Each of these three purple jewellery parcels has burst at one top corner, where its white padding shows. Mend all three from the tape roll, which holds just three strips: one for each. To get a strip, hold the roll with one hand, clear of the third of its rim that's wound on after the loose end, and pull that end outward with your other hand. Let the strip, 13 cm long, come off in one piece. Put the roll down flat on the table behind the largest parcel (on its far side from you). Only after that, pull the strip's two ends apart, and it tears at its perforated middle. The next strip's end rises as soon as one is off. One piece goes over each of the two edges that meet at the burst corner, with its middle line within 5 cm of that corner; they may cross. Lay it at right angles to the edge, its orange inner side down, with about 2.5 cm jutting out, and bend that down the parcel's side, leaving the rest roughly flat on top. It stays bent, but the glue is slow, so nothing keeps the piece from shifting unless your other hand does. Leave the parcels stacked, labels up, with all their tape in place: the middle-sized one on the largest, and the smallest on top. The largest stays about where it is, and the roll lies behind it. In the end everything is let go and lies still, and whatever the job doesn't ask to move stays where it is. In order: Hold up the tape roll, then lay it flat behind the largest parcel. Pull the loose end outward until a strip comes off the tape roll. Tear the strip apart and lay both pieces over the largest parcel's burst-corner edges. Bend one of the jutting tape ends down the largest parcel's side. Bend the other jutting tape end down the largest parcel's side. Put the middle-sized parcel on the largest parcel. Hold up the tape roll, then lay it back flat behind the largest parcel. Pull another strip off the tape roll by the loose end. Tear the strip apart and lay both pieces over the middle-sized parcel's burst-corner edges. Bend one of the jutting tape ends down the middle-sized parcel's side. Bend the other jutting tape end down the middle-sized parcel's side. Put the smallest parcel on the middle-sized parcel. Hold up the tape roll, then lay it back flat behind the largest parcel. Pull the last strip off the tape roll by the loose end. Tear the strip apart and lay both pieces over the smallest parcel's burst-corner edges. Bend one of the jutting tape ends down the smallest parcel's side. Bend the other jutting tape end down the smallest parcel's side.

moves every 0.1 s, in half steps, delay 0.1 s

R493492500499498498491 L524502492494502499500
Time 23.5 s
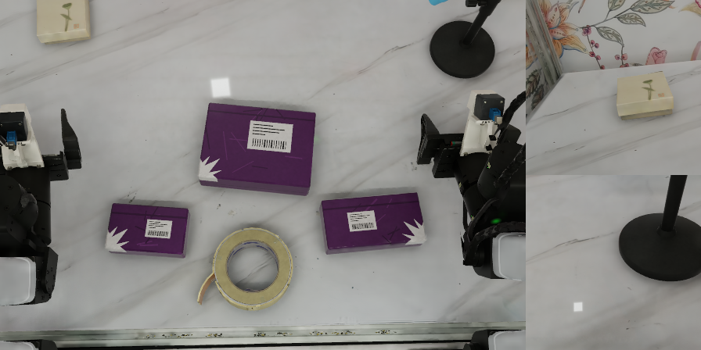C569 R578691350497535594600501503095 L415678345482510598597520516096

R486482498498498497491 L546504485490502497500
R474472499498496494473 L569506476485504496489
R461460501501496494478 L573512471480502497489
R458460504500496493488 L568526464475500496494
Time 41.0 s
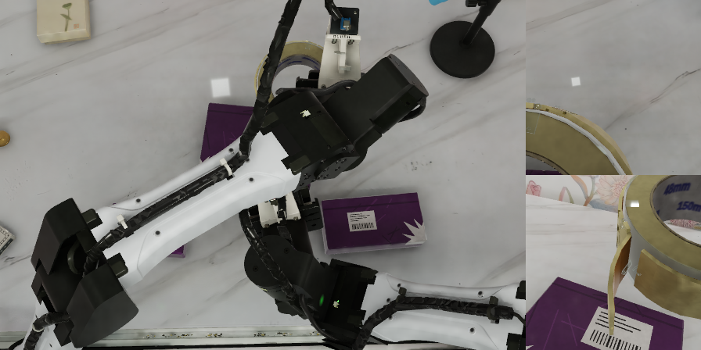C569 R505671323483520596597487520034 L526658348509563578600497492025

R485480536505500506500
R488480531505500506500
R490480527505500506500
R490478527505500506500
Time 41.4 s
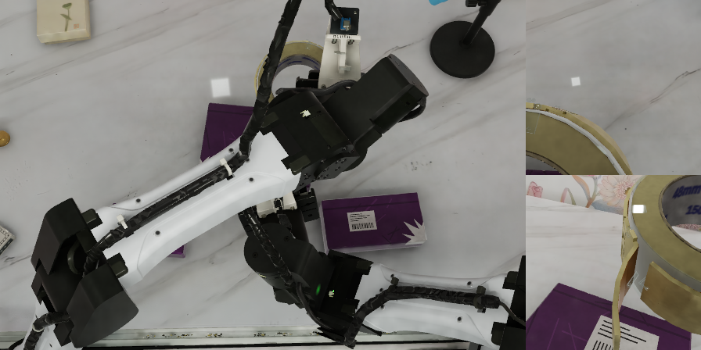C569 R503672326482520596597487521034 L526658348509563578600497492025

R490478530505502506500
R490480530504502505500
R492480526504502505500
R493478520504500505500
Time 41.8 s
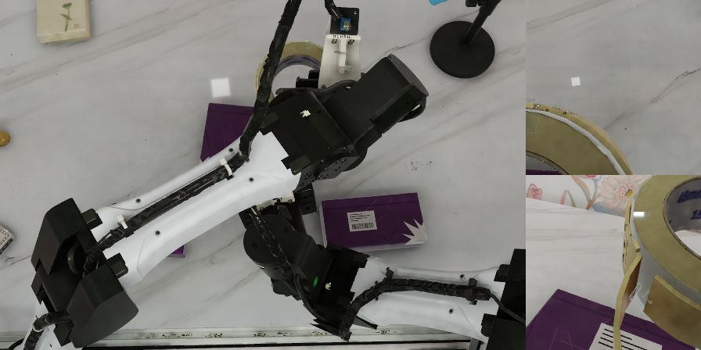C569 R503672329482520596597488521034 L526658348509563578600497492025

R493478518504500505500
R495478516504502505500
R495478516504502505500
R496480515504502505500
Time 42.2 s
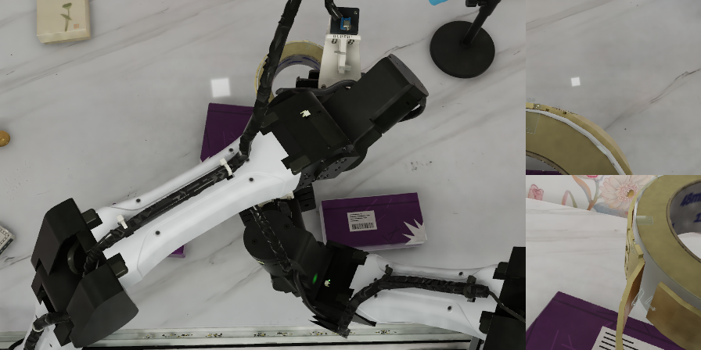C569 R502671330481520596597488522034 L526658348509562578600497492025

R498480514504502505500
R498484511
R498490507
R497494502
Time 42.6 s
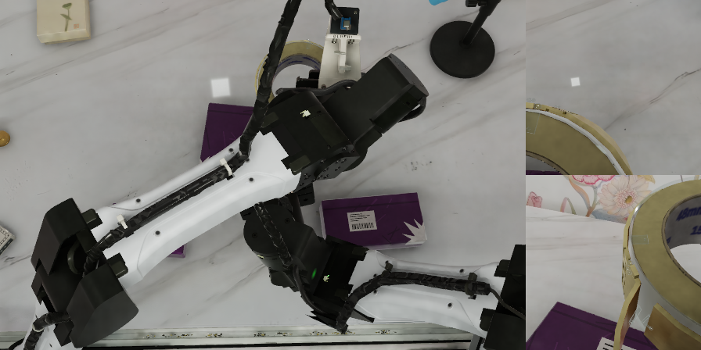C569 R502669331482519597597489521034 L526658348509562578600497492025

R498498501
hold
hold
R502502499500500500466
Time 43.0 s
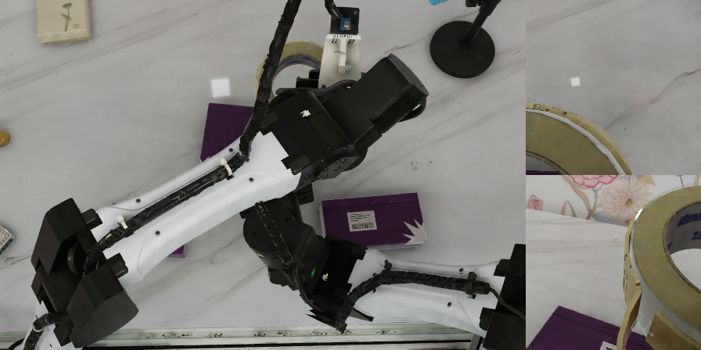C569 R502669331481518597597490521034 L526658348509562578600497491025

R502502499500500500466
R492504489500500500487
R483508477
R470514460
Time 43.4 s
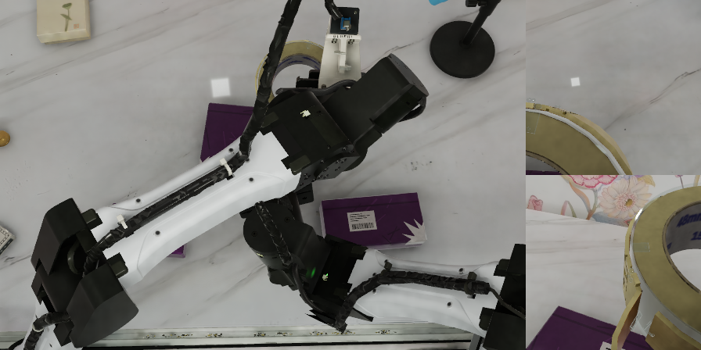C569 R502669331482518597597490520002 L526658348509562578600497492025

R461520444
R453524433
R452522431497494500500 L504494505
R455522436496492498500 L504490512505502496490
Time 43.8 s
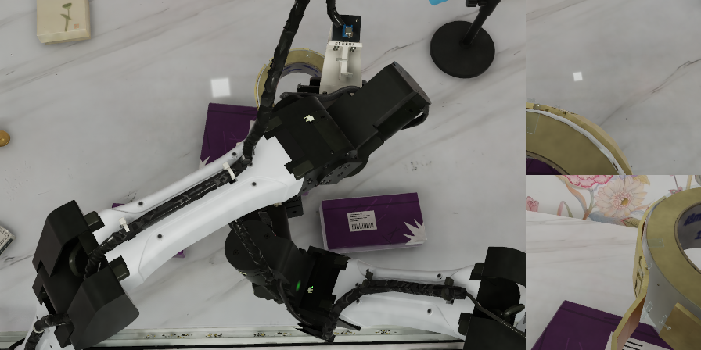C569 R497671326484517597598490518001 L526660346508564576600498491025

R473514453 L500494510
R491512472 L495498506
R498512477499508498500 L491502502
R498512477 L493504498
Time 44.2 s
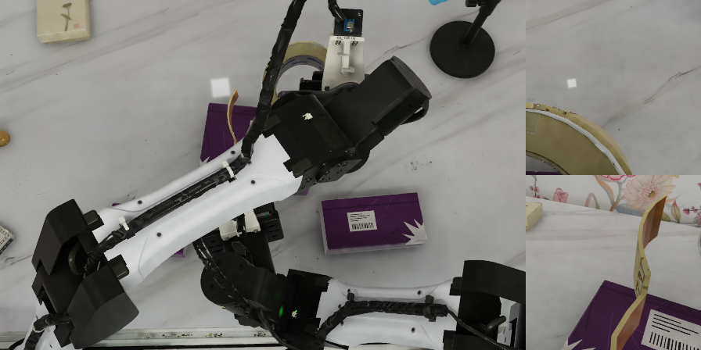C569 R491673319479518596597491523001 L527658348510562578599496490025

R498510477 L496504495
R499508481 L498500497
R499508481 L499498496
R497508480 L498498497
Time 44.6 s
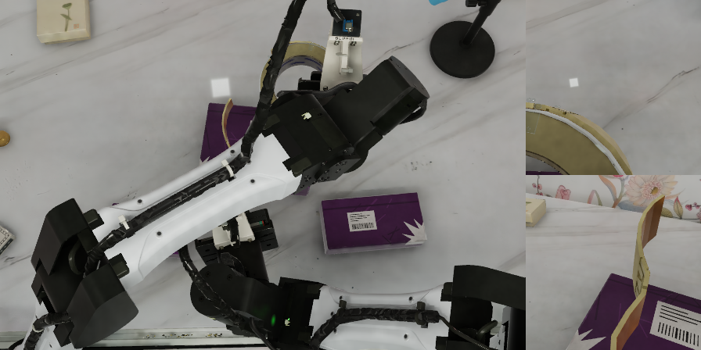C569 R489674316480519596597491522001 L527659348510562578599496490025

R503508483
R505506486
R507504492
R507504492 L500504497
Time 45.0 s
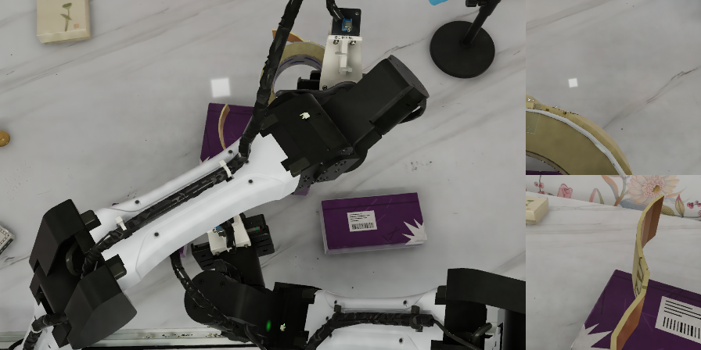C569 R488674315480519596597491522001 L526658348510562578599496490025

R507504492
R507504492
R505504494
R503502498
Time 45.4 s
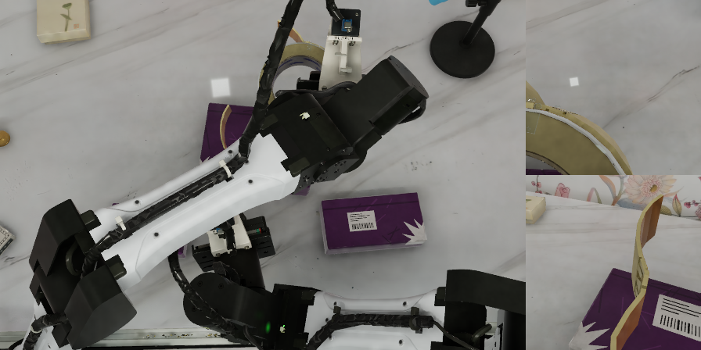C569 R489675314481519596597490521001 L526658347510563577599497490025

hold
hold
hold
hold
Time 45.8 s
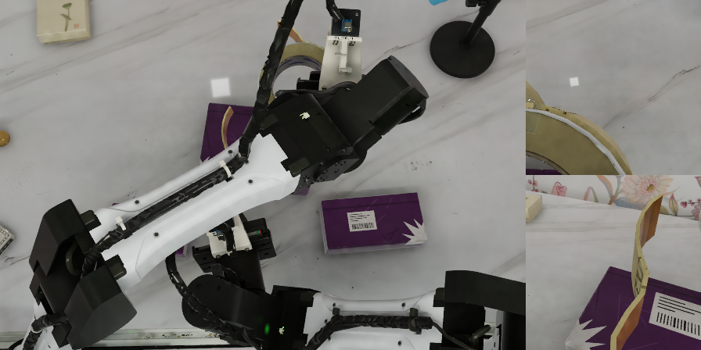C569 R489675314482519597597489520001 L526658347510563577599497490025

hold
R503498500499492498500 L501512524498506504490
R506498501496486495500 L499522546495510506490
R506496498494476492500 L496532572492518509490
R508490494492468493500 L496540592491522512490
R508484497494464495500 L501556599489528516490
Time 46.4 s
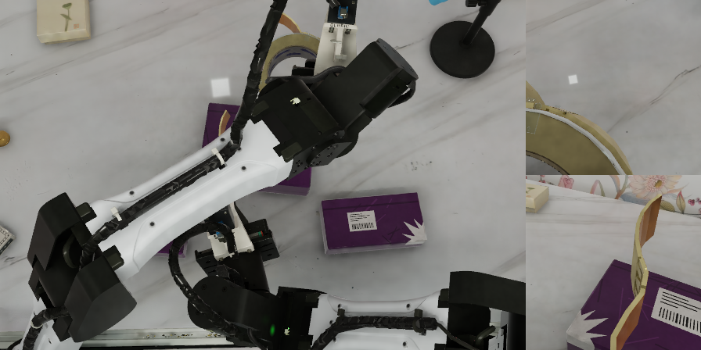C569 R490676313477521595596486526001 L524658353512565575599498486025

R502484499495472496500 L511552569490526513490
R498490497496470498500 L510554560488530511490
R497492492496466495500 L500550560489532508490
R502494493496462495500 L491548572488534507490
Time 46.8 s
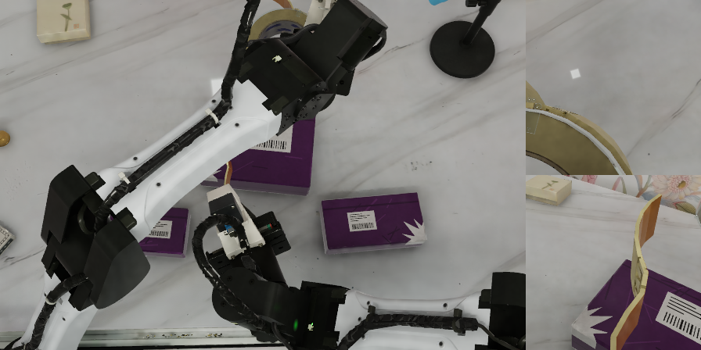C569 R491675313467525591591484538001 L522664364515570570597503476025

R501486494497468500500 L489542563491526504490
R494484492498466501500 L485556561488526504490
R493488488500462500500 L488570548484530505490
R498490487499460498500 L490580550481536504490
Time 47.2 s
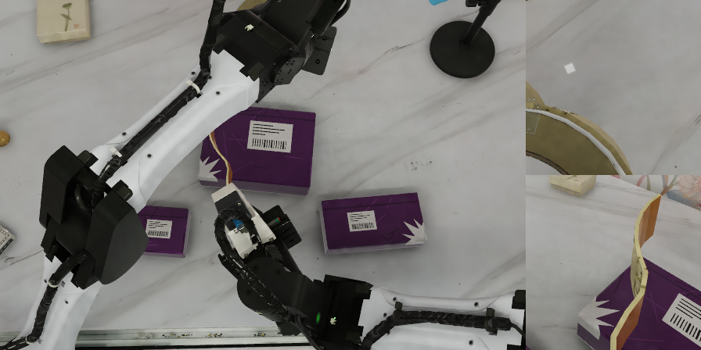C569 R492675312456529585585482550001 L516669374520574565594504467025

R497486490501468502500 L496570538485530504490
R495482486502464503500 L491578534485528504490
R495486484501460502500 L491584529486528501490
R501488484503458500500 L497588530486530498490
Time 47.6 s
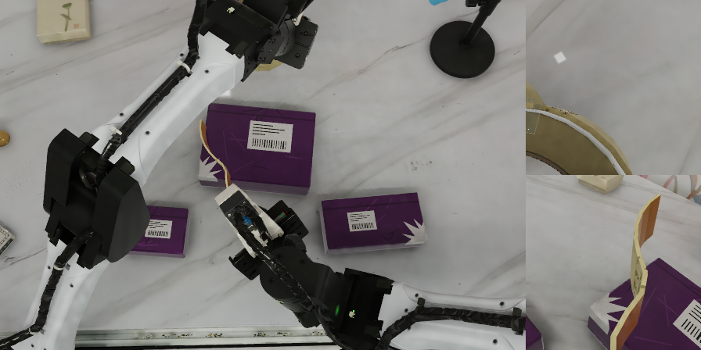C569 R492676312445531578576481562001 L512677379525579556590503456025

R500484480504450502500 L500604527489524498490
R500486473505444504500 L507614522492518496490
R497486472505452504500 L514592515496514495490
R495482466508448507500 L520580513498512494490
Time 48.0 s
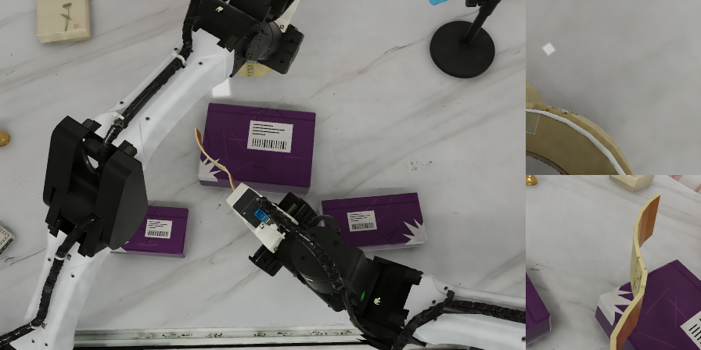C569 R494676311433533567564481574001 L509689381528583548586501448025

R497480462509442506500 L522564516502508493490
R509482461512438506500 L519550519504506492490
R512480456513434508500 L516546515502504493490
R515484446513430508500 L514540512501504494490
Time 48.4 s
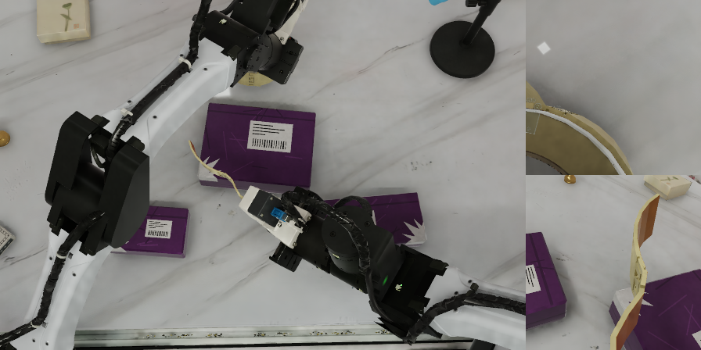C569 R496676310421533552548480585001 L510695381529583548584501446025

R518486440513426508500 L514536512501504494490
R524488432514424509500 L512536509499504496490
R531492425514424509500 L510536507498504497490
R541502415512424509500 L510536507498504497490
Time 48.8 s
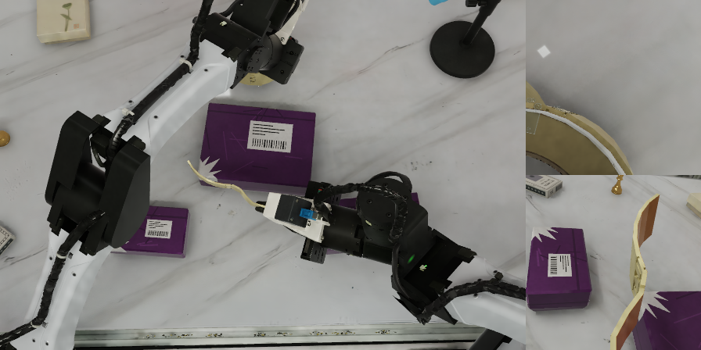C569 R501676307410530531525478594001 L510695382530582549584501446025

R547506408510424510500 L510536507498504497490
R551512398510424510500 L509532506
R552516389510424513500 L505520504
R544514395507434512500 L502502503
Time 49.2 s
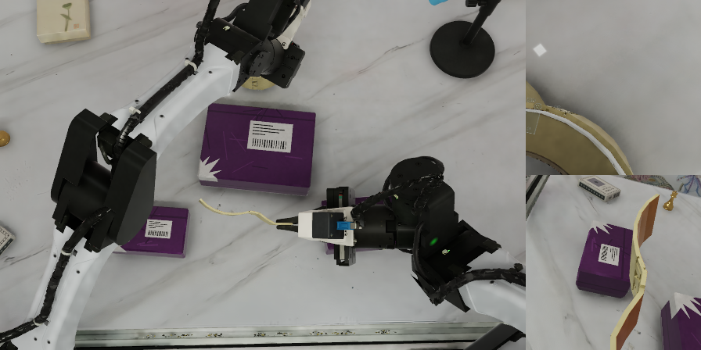C569 R508678299404528502494473596002 L511700382531582547584500445025

R537512405505446514500 L500500503
R525506427501462512500 L497502502500500500529
R517502445500474510500 L497502502500500500529
R513498460499482508500 L496502501500500500524
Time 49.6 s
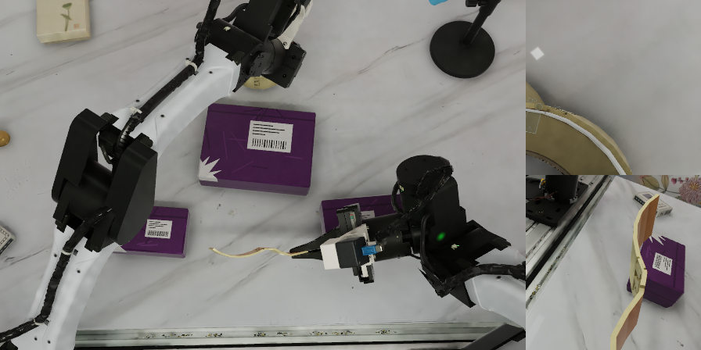C569 R511679291404526487479471593002 L512699383533581548583499444040

R512496469499488508500 L492508493
R511496472498490507500 L492512489492498503500
R511496474498490507500 L493512488492498503500
R507494480498492507500 L490494483492498503500
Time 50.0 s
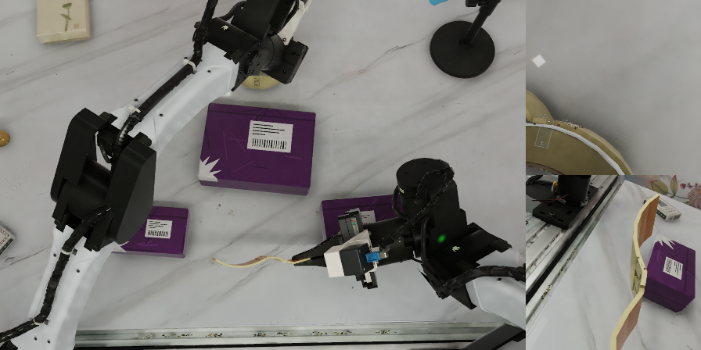C569 R512680289404525484476470592002 L512698384534580550583499444052

R505496486498494504500 L489472481494498502500
R503498490 L485442474496504501500
R500496497 L483410467497508500500
L486402471500508497500
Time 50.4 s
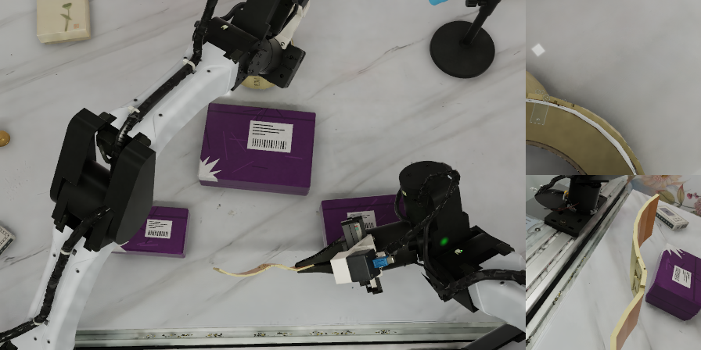C569 R513679287404522480474470592002 L510699382532583546583499444052

L486400461502522493500
L484414447501536492500
L478430429498548491500
L476432423499554488500
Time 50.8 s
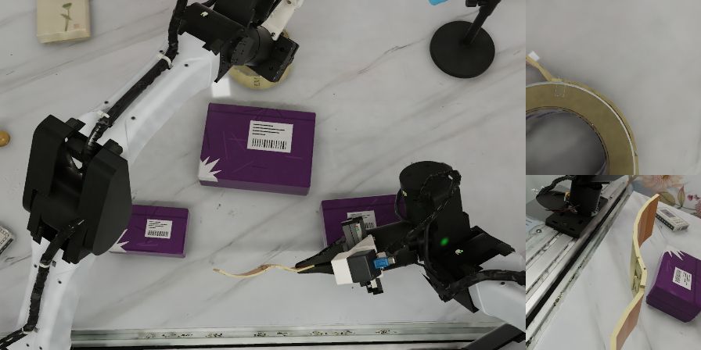C569 R513679287405522480474470592002 L507687377537582543577498437052

L478432417501556484494
L482432411503558480494
L492444429504546482500
L492448426506544481500
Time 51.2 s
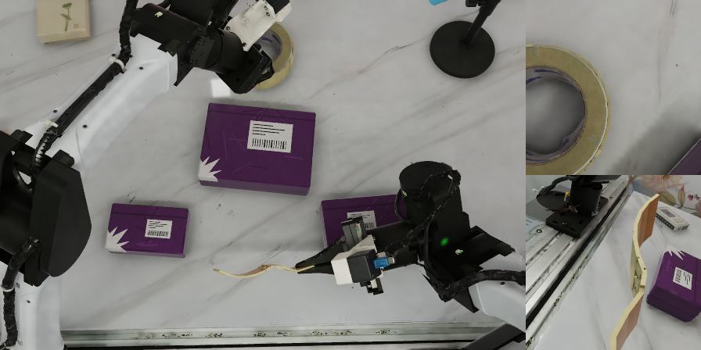C569 R513679287405522480474470592002 L501679366550580532561494421047

L491454420506546481500
L490458423504542482500
L487450422507542480495
L486452414507542480495
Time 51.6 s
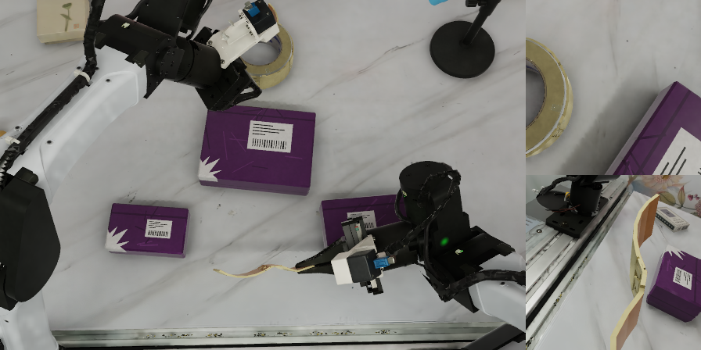C569 R513679287405522480474470592002 L497676357560577523545491411046

L485460409506542481500
L485462406506542481500
L486466404507542480500
L484472397506542481500
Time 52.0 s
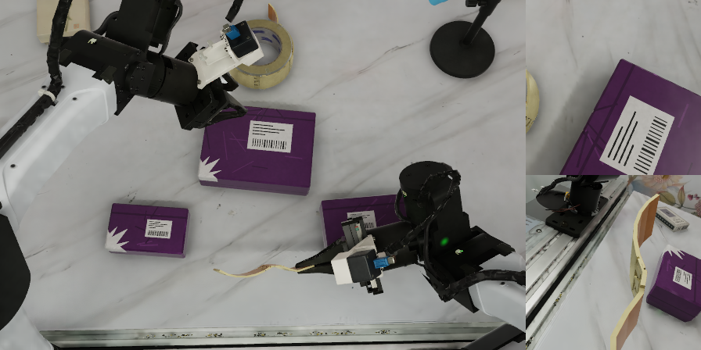C569 R513679287405522480474470592002 L493672346568572515529492405042

L484472395506542481495
L486470394506542478495
L485474389505542479500
L493478416503532483500
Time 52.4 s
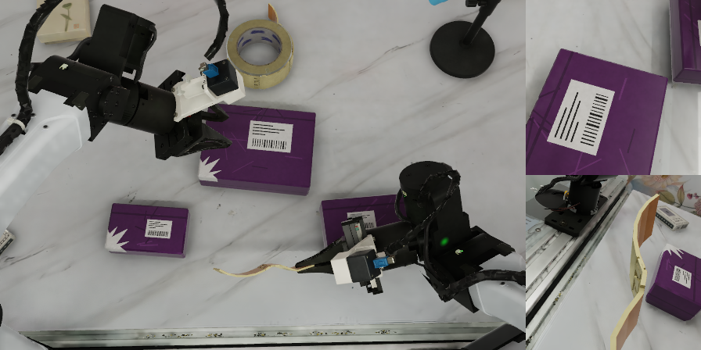C569 R513679287405522480474470592002 L489670332574567505512494401038

L493478416501530482500
L491480410503532480500
L485484392502534479500
L490478413501528482500
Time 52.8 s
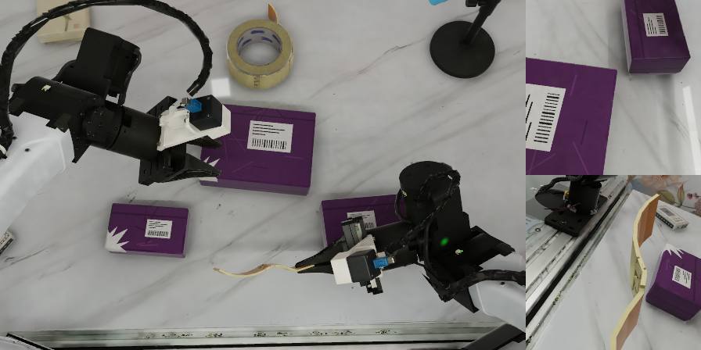C569 R513679287405522480474470592002 L486669319578563495496497400038

L492476412502528479500
L491478407502530479500
L486484394501532477500
L492480412500526480500
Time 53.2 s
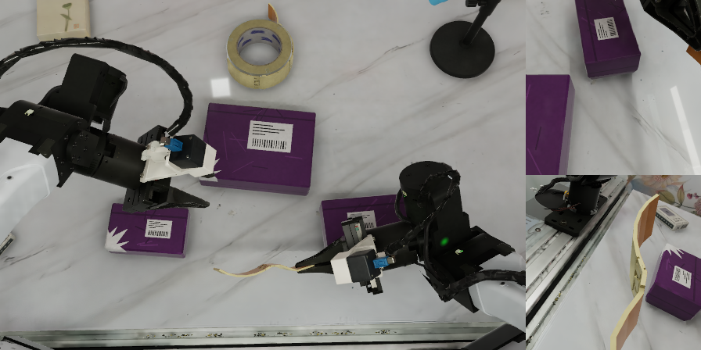C569 R513679287405522480474470592002 L484668310580559489485502401038

L493478420500524480500
L495480426497522480500
L495482429496520481500
L496482434494516482500
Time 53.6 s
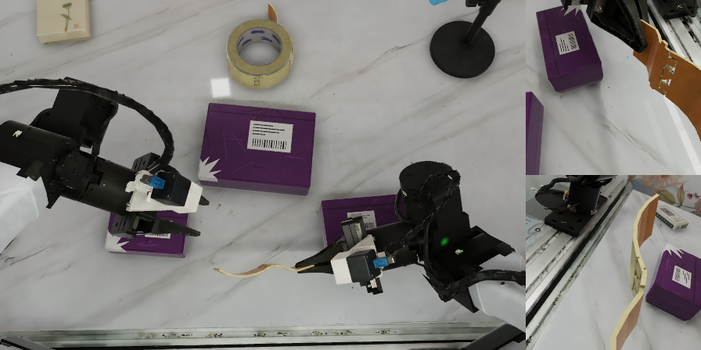C569 R513679287405522480474470592002 L482667301582555483475507404038

L497480442495514484500
L498480450494512485500
L498482454494510485500
L499484461490508487500
